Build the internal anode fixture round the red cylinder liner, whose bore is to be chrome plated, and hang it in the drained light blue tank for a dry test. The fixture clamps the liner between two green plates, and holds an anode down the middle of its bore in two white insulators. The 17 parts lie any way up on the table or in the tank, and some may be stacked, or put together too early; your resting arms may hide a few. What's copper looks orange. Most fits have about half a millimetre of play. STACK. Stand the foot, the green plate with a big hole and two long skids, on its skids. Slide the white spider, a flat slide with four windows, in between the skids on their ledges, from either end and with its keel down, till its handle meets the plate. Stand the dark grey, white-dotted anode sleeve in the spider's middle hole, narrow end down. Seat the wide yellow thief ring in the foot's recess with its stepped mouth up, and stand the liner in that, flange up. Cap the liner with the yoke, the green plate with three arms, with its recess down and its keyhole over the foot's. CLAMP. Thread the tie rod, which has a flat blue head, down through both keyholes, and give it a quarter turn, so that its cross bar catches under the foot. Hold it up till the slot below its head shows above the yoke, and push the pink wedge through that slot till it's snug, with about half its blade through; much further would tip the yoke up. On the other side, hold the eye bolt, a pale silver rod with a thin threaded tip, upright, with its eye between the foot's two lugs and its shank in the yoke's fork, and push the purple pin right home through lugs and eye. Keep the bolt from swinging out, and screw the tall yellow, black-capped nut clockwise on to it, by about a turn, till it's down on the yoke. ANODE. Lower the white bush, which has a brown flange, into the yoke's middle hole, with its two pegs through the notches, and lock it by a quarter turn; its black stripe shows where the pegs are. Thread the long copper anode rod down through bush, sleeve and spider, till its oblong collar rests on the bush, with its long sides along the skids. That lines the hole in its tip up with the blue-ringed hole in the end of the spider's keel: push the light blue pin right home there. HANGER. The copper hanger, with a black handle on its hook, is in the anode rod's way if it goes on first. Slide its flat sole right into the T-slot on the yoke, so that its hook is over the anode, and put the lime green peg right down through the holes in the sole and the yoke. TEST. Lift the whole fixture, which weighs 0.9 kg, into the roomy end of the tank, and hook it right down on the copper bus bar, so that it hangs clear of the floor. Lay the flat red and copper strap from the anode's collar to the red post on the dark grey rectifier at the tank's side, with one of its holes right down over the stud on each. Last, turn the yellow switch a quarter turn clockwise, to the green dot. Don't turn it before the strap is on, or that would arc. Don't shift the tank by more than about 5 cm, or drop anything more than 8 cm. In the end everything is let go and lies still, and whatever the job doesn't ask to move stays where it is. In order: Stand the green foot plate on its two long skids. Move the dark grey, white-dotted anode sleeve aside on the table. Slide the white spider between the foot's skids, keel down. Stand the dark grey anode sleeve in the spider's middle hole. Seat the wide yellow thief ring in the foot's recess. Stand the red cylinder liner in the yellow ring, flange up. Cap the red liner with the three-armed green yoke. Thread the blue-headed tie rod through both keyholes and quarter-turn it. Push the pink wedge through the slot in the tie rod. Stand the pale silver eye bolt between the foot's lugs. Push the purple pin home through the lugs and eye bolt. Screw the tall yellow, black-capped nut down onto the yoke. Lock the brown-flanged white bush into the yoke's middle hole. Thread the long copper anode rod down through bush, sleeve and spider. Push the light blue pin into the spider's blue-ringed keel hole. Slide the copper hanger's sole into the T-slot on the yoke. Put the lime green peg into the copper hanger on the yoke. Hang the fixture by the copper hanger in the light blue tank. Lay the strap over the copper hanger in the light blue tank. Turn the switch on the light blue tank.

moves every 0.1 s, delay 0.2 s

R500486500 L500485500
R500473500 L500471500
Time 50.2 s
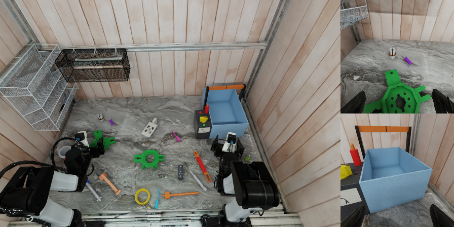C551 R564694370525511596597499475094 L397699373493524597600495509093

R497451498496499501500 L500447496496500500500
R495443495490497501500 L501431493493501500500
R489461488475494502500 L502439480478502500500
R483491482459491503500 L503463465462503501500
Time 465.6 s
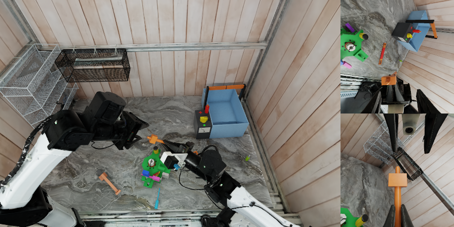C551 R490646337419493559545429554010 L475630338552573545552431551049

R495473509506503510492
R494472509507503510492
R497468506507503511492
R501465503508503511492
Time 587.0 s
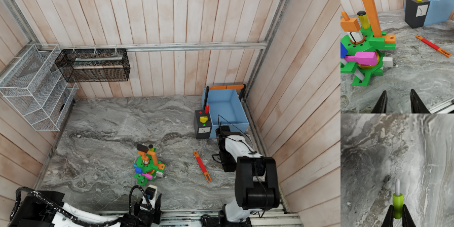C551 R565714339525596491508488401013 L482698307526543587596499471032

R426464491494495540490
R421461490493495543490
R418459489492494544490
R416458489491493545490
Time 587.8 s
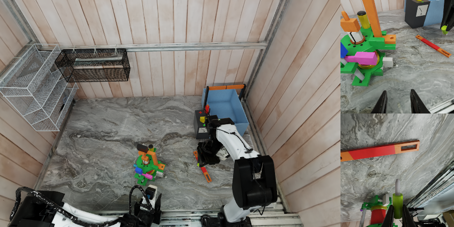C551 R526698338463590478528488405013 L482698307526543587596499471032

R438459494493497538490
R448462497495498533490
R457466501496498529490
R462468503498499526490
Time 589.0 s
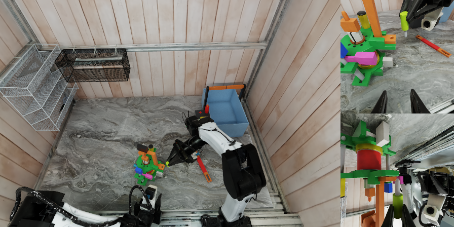C551 R492685333424551461543496410013 L482698307526543587596499471032

R484485504499501515490
R487491503498501513490
R490492502498501511490
R492490501498500510490
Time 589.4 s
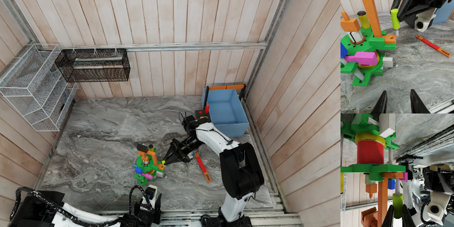C551 R489684334420546461544499410013 L482698307526543587596499471032

R493490501498500509490
R494490500498500508490
R495490500498500508490
R495490500499500507490
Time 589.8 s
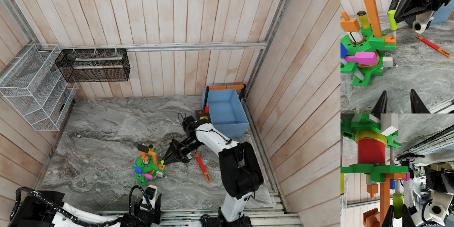C551 R488684334419544461543499410013 L482698307526543587596499471032

R495490500498500507490
R496491499499500506490
R497493499499500504490
R499495500
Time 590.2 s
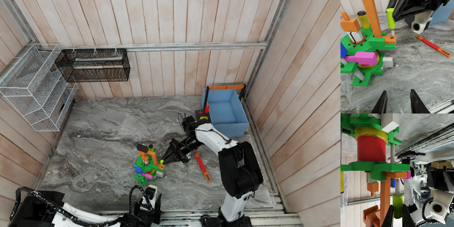C551 R487683334418541461543500410013 L482698307526543587596499471032

R500497500
hold
hold
hold
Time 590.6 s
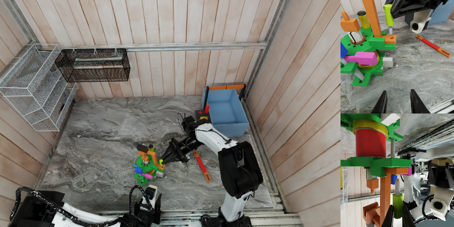C551 R486682334416538460543500410013 L482698307526543587596499471032

R501501500
R501503500
R501505500501500499490
R501507499
R501507499
R501506500
R501504500
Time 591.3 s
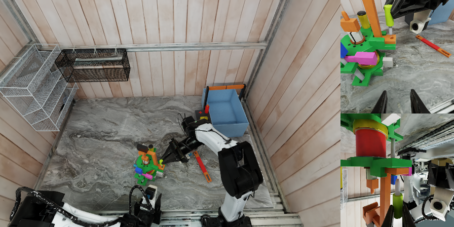C551 R486682334416538460543501410013 L482698307526543587596499471032

R501504500
R501504500
R501504500
R501504500
R501503500
R501502501
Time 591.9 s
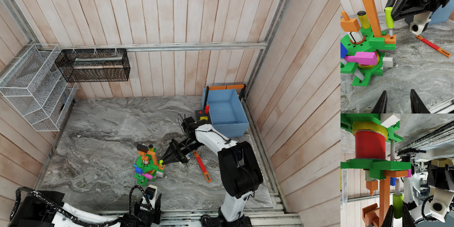C551 R486683334416538460543501410013 L482698307526543587596499471032

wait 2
R500501501
R500501502501500498490
R500501502
hold
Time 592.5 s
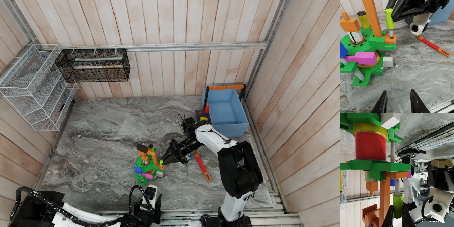C551 R486683334416538460543501410013 L482698307526543587596499471032

R500500502
R499500502
R499500501
R499501501
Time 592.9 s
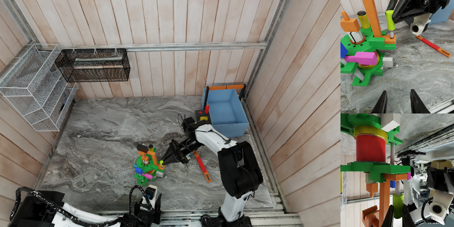C551 R487684334417539460543501410013 L482698307526543587596499471032

hold
R499501501
R500502501
R500502501
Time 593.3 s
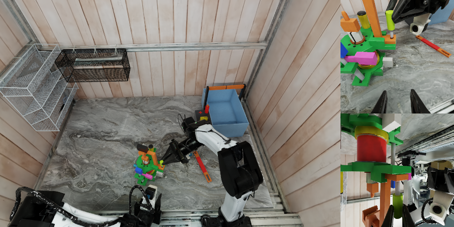C551 R487684334417539461543502410013 L482698307526543587596499471032

R500503500
R500502500
R500503500
R500505500
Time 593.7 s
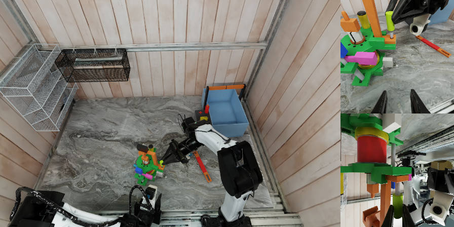C551 R487685334417540461543502410013 L482698307526543587596499471032

R500507500
R500509500
R500511500
R500512500
R500513500
R500512500
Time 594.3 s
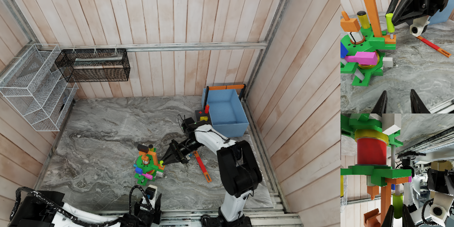C551 R487686334417539460543501410013 L482698307526543587596499471032

R500512500
R500511500
R500509500
R500507500
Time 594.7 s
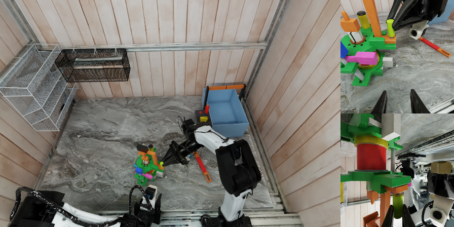C551 R487688334417539460543501410013 L482698307526543587596499471032

R500505500
R500505500
R500504500
R500504500
R500504500
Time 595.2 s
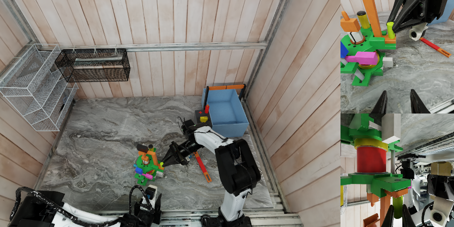C551 R487689334417540460543501410013 L482698307526543587596499471032

R500503500
R500502500
R500502500
R500502500500500501539
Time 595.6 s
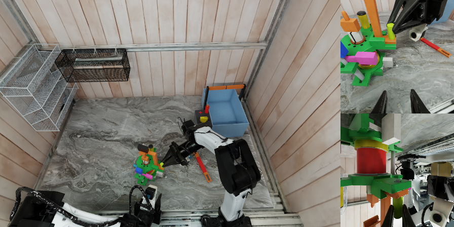C551 R487690334417539461543501410013 L482698307526543587596499471032

R500502500500500500539
R501501500500500500527
R501497499
R501497498
R501497498
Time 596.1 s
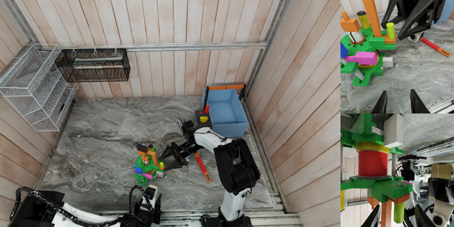C551 R486691335417539461543502410050 L482698307526543587596499471032

R501497498
R501497498
R500497498
R500497499
R502496501
R505494502
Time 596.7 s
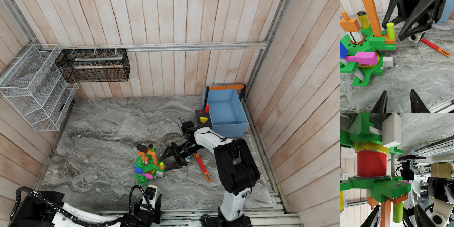C551 R486691334417539461543501410050 L482698307526543587596499471032

R506493503
R508492506
R508492508
R509493507
